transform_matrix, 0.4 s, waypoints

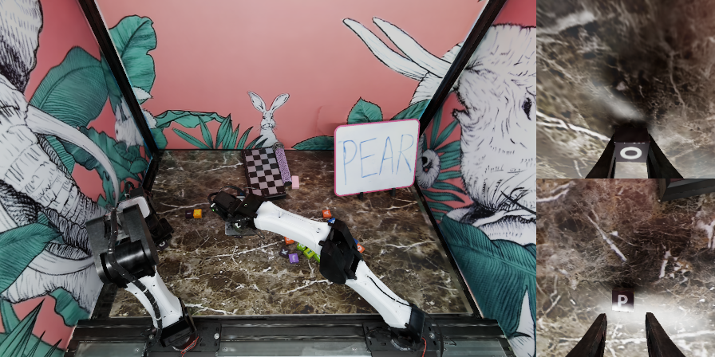R 317 165 60, 36 14 -92, 8 -99 -12, 39. L 276 434 13, 0 -1 -100, 67 -74 0, 29. Camera -123 87 863, 64 -2 -77, -1 -100 2
right matrix: 0.929 0.085 0.359 0.317 0.036 -0.990 0.139 0.165 0.367 -0.117 -0.923 0.060; gripper: 0.039
left matrix: 0.744 0.668 0.000 0.276 0.668 -0.744 -0.005 0.434 -0.004 0.004 -1.000 0.013; gripper: 0.029

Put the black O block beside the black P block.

right matrix: 0.797 0.563 0.220 0.353 0.541 -0.826 0.157 0.041 0.271 -0.006 -0.963 0.086; gripper: 0.044
left matrix: 0.741 0.672 0.000 0.277 0.672 -0.741 -0.005 0.433 -0.003 0.004 -1.000 0.041; gripper: 0.018
